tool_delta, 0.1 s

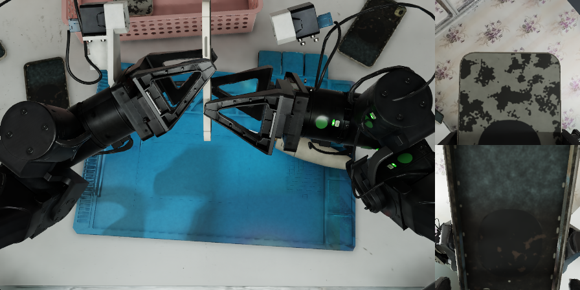R 1 546 241, -99 -10 13, 1 78 63, 86. L -14 523 270, 87 -30 38, 1 -78 -62, 70. Camera 859, 0 95 32, 100 0 0

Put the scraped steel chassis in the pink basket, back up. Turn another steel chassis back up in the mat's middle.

R502499487500500500501 L505486470502492506459
